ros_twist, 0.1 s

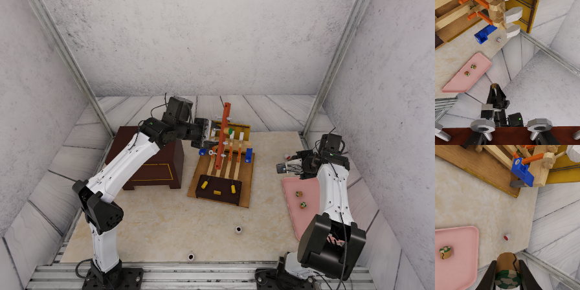R 362 -364 224, 61 26 -75, 74 13 65, 24. L 391 -68 352, 35 -78 -52, 69 -15 71, 48. Camera -129 -73 881, 67 1 -74, 0 -100 -1

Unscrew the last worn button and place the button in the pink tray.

right_twist: {linear: {x: -0.063, y: -0.070, z: -0.096}, angular: {x: -0.17, y: 0.23, z: -0.29}}
right_gripper: {position: 0.018}
left_twist: {linear: {x: 0.000, y: 0.000, z: 0.000}, angular: {x: 0.00, y: 0.00, z: 0.00}}
left_gripper: {position: 0.005}
